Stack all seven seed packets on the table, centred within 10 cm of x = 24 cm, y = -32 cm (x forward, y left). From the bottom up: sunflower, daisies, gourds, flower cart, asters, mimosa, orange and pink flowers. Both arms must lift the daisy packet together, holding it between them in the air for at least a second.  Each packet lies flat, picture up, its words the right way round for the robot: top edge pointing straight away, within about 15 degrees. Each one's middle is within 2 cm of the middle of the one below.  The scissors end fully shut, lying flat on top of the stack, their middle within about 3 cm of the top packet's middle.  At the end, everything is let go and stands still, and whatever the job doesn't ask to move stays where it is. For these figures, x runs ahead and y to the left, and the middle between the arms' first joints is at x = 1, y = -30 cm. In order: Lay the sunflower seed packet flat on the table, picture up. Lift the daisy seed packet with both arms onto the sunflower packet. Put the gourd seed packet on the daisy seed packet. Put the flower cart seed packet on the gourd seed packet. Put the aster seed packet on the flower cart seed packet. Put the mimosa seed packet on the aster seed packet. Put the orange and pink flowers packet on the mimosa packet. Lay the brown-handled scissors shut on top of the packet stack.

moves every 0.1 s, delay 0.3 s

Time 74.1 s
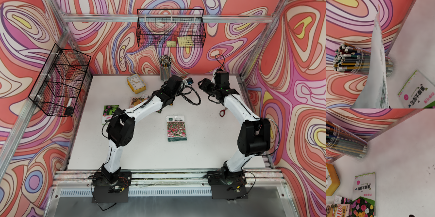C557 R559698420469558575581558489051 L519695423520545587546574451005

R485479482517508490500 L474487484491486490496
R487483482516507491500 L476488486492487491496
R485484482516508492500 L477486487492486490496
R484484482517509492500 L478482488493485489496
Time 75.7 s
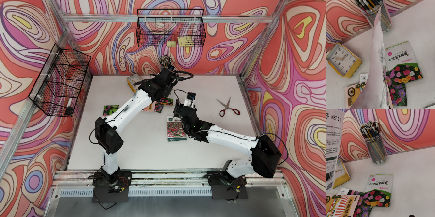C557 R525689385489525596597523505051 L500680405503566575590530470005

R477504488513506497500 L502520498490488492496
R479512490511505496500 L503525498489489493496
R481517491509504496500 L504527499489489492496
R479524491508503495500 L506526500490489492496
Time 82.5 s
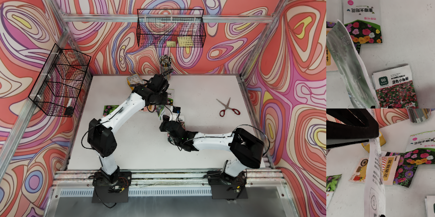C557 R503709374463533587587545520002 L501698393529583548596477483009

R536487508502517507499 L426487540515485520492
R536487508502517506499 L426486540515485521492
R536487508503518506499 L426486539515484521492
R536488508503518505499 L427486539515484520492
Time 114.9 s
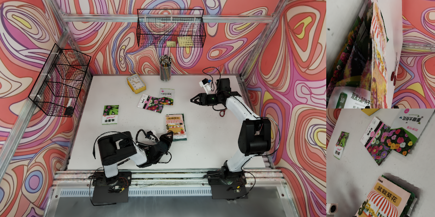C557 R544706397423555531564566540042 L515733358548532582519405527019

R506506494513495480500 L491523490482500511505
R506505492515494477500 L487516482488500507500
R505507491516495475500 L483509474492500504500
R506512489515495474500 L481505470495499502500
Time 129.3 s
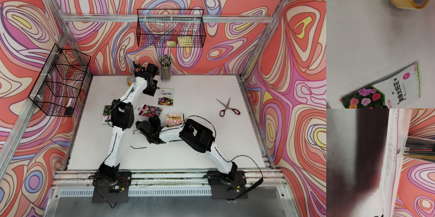C557 R491740393508536593495407537004 L485729432513593535533463587000

R497491505503501505498 L500503500
R498493504502502504498
R499494503502501503498
R500496503
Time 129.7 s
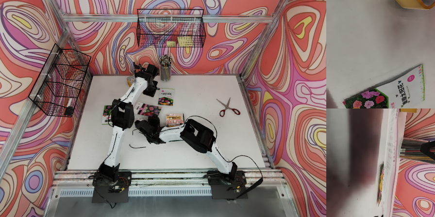C557 R490737393507535594497406535004 L485731432513593533533464588000

R502499502
R502501501
R502501500
R502501499
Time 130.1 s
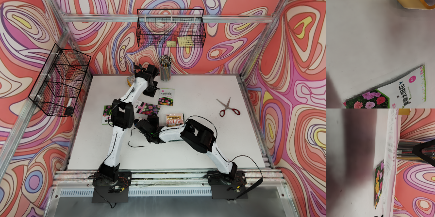C557 R489735394506533594500406533004 L485732432512594533533465588000

R502501500
R501502499
R501502499
R501502499
R501502500
R501502500
R498491500499499499498 L506495507505504494514
R495479500499498500498 L510491514509509489511
R491470498500490503498 L509487516512513484519
R485462496501482506498 L506473519516515480510
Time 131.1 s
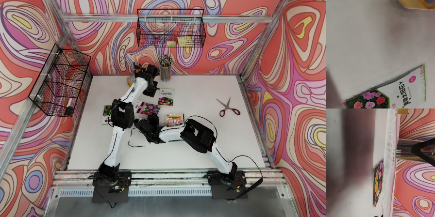C557 R489735394506533594500406533004 L485732432513593533533464588001

R489466489501475507498 L503459520519516477517
R493473484501471507498 L503449521522516475511
R497481483501470506498 L505446518523517475517
R497483485501470506498 L506449512522517477512
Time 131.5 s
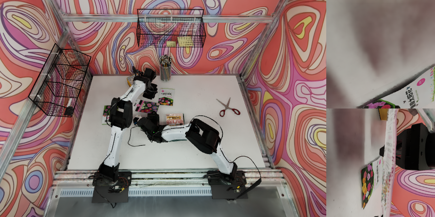C557 R488726392497532595502405532003 L486739433527591532536459584024

R499482487501469506498 L506452506521517478515
R502481487502468507498 L506452502520516479509
R506482490502467507498 L504450496521516479505
R507483494502467508498 L503448493521516479500
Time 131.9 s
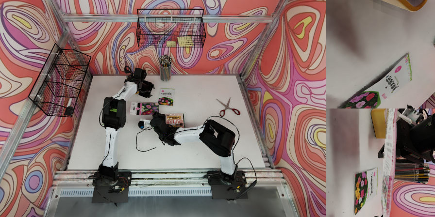C557 R492720387473532591499406533003 L485734436549578539534442574045

R505484498502465508498 L502447487522516479500
R502485500502464508498 L502446484523516479500
R500488502502463508498 L501447478523516479500
R499490503503462508498 L501447475523516479500
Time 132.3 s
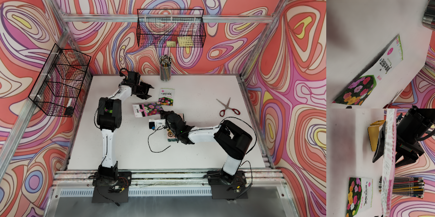C557 R499715387450529581497405533003 L484731433566564539530430565051

R502494508502463507498 L500448474522515480500
R503497514502464507498 L500449474522514481500
R499501513502469505498 L501452478521513484500
R498503514502468506498 L501453474521513483500
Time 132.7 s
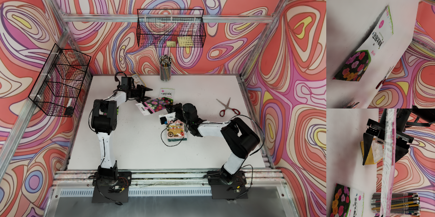C557 R506710394429523566498405531003 L483726425580547536522419555051

R498505515501467506498 L499453471521513482500
R495506508501472504498 L498458476518511486500
R499510508500474504498 L497461478517510487500
R498513504499475504498 L498463480516509488500
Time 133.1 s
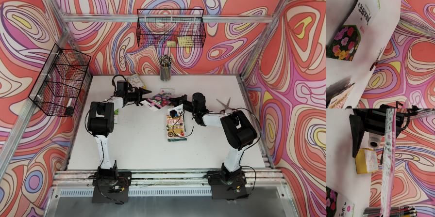C557 R510708404414517549498404529003 L483721417590531532514411544051

R498517508498475503498 L497468476514508489500
R499518502497481502498 L497470483513507492500
R501519500497484501498 L497471487513506493500
R499520498497485501498 L497472490512506494500
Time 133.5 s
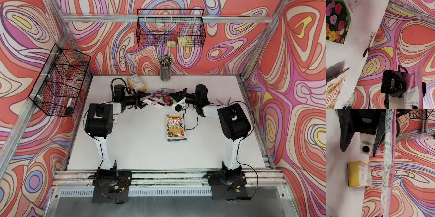C557 R511707410405510531498403525003 L482719411594518528506408538051

R499522501497486501498 L497477488511505494500
R501524502496488501498 L497481489509505495500
R502523501496489501498 L497484490508505495500
R501521501496489501498 L497487491507504495500
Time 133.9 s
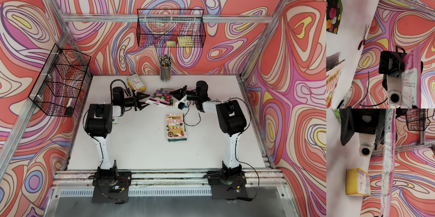C557 R511708413402507520497403523003 L482717407596511525502406534051

R501520501497490501498 L497491490506504496500
R501519501496491501498 L497495491505504497500
R501518499496492500498 L497494493505503498500
R501517498496494500498 L497493495505502498500
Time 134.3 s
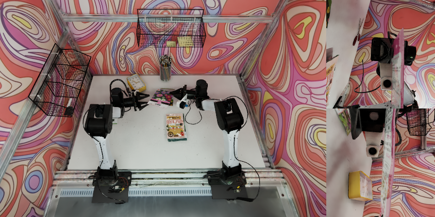C557 R511711415401506513497403523003 L482714406597506523498405531051

R501516497495495499498 L497494495505502499500
R501518497495495499498 L497495496504502499500
R501518497495496499498 L497496496504502499500
R501517498495496499498 L498497497503501500500
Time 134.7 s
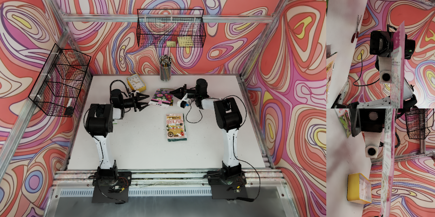C557 R512711416401505510497402522003 L482714405598504521497405530051

R501516498495497499498 L499498497
R501512498497498499498
R500505499
L500498500
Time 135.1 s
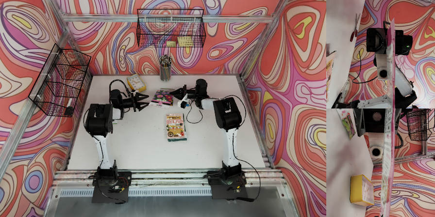C557 R512713416400506507496403524003 L481713404598502520497404528051

L500498500
L500498500
L500498500
L500497500
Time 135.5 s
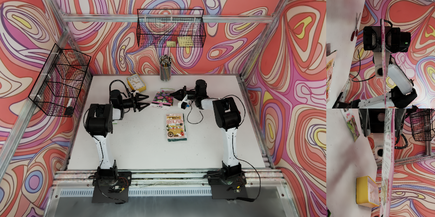C557 R512715415400506506495404526003 L481714403598502520497404527051

L500497500
L500496501
L500496501
L500496501
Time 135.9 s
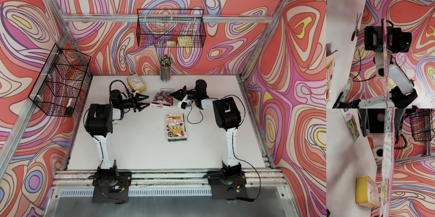C557 R512715415400506506495404526003 L481714403598503520497404528051

L500497501
L500498501
hold
hold
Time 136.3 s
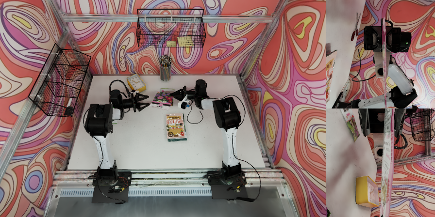C557 R512715415400506506495404526003 L481713403598503520497404528051

L515498500501497500500
L529497500501495501500
L531496500501494501500
L534496501501496500491
L529498507501496500491
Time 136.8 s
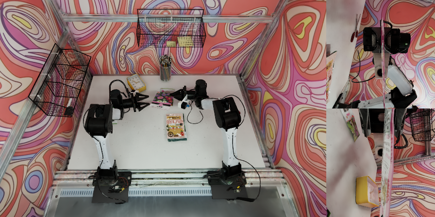C557 R512715415400506506495404526003 L482713404598503522497404527051

L519501508500497500460
L510501508500497500460
L505501507500498499475
L504502505500499499495
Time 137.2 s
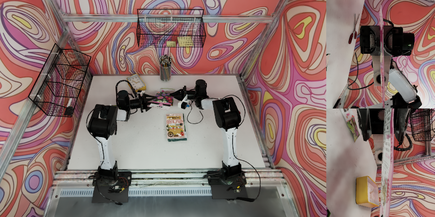C557 R512715415400506506495404526003 L492712403597504523497404526034

L504502505
L504501505
L504501505
R500501499499500500528 L503501504
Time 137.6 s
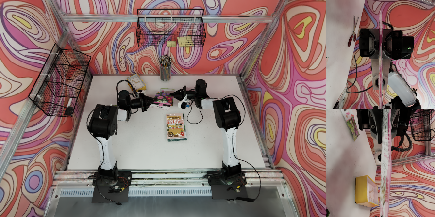C557 R512715415400506506495403525003 L493712403597504525497404527005

R500501499499500500528 L502501503
R500501499499499500519
L500503499
L500505498
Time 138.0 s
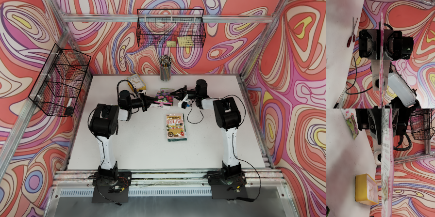C557 R513715416400506507496403525020 L494712404597503525496404526004

L500505497
R510499498 L500504497
R520498497 L500504498
R532498496 L500503498
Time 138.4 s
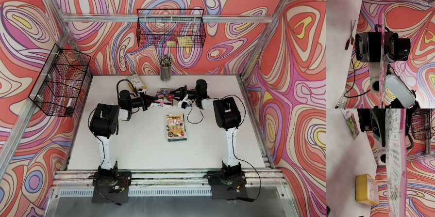C557 R513715416400506507496403526030 L494711405596502526496403524004

R544496495 L500503498
R536493495 L500502499
R533488493
R531485491504498501500
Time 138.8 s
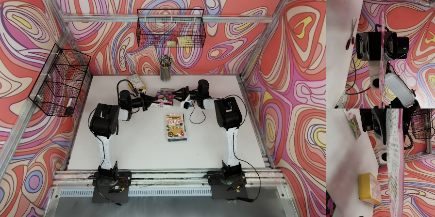C557 R518717416400507506495404528030 L494712405596503526496404526004

R513476486504500498510 L506504489503497505497
R494467483505502495510 L513508478505493509497
R480459483505504493511 L519512468505491511497
R472457484505504493506 L523507465508491511497
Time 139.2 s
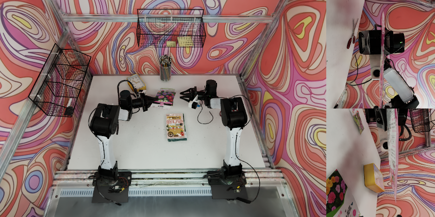C557 R529718416401507508495405530032 L494713405597504526496404527004

R469463484503505493500 L520506470509491510497
R478476489501505494500 L511505482508491508497
R480476491501506494500 L510506483507490508497
R482474491501507494500 L511504483508490507497
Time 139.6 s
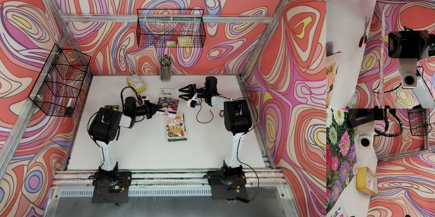C557 R524707412401512510491404527045 L501718393595512530505403525004

R480469491503506494500 L512502480508491507497
R481465491504505495500 L512498483509492505497
R487469494504504497500 L506494491509492504497
R491472496504505497500 L503492495509492503497
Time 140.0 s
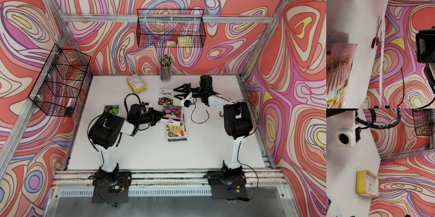C557 R516703409403518513486405529045 L506724384591520535512404524004

R493475496504505497500 L502491497508492503497
R492474496504504497500 L503491496508493503497
R492471496505503498500 L503491496508494503497
R493471496506503498500 L501492497507494503497
